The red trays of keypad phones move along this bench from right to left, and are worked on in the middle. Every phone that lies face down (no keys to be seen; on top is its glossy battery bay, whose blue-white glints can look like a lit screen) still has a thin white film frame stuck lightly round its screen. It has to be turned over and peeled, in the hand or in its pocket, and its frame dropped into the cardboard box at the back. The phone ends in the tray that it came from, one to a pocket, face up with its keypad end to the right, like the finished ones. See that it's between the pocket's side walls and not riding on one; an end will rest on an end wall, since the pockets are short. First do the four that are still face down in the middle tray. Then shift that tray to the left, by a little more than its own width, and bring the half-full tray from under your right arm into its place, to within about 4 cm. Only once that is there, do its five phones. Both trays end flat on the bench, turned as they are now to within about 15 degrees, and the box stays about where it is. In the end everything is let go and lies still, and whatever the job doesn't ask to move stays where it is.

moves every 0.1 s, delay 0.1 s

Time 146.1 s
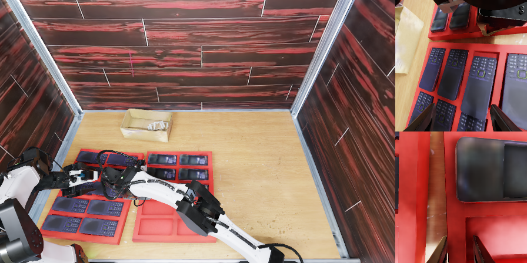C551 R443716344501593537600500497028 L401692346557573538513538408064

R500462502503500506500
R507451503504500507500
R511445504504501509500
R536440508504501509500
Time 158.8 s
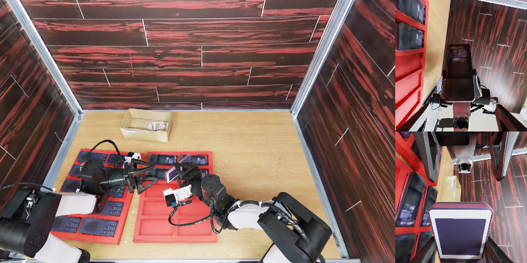C551 R479682350429517569499403523053 L460679345597505524501401515076

R507500497469504494490 L475522497540492525500
R512505495461507491490 L473525500545493531500
R518516491454509487490 L472529501546494535500
R525528488448513482490 L472533501545498539500
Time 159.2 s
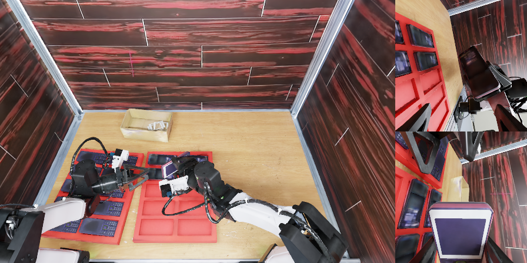C551 R477675351431533565498410544053 L452681346593513535522405476076

R531534485444515479490 L472533500545501542500
R533543481441518474490 L475529500544507544489
R536554477438520470490 L479523500544512546489
R537570472442519468490 L486516499544519547493
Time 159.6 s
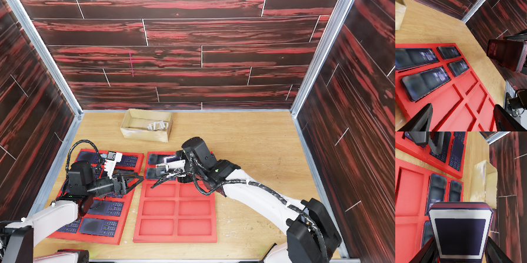C551 R479675353446568550495438579053 L444687347585529545552439441069

R539578469447517468490 L490515496542525547500
R536576468458512473490 L493515493539531546500
R529567473467508478490 L496515491536535546500
R522546478478505485490 L498517488528534539500
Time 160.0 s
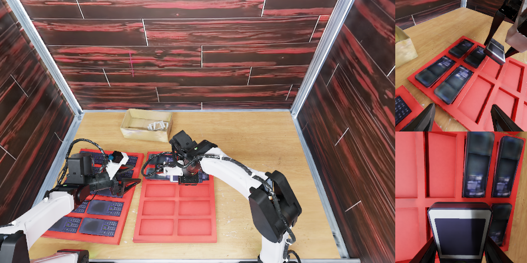C551 R485697349475595518496480598053 L441687350578545544551496414066

R514529485485504491490 L499518486520531533500
R511513489490503495490 L498518485511522522500
R509505491493503497490 L500515486505515514500
R509503491493503497490 L501512487501509508500
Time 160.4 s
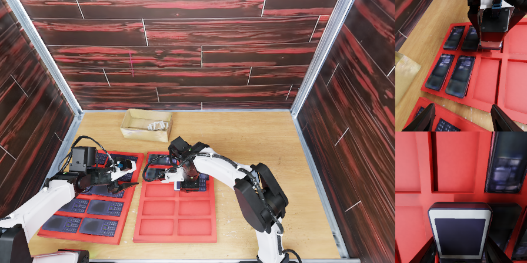C551 R487706347484598508496491600053 L440688349573558537525528407066

R510503491494503497490 L502508490499506505500
R509503491494502497490 L502506493499504503500
R510504491494502497490 L502505494498503502500
R509503492494502498490 L502504495
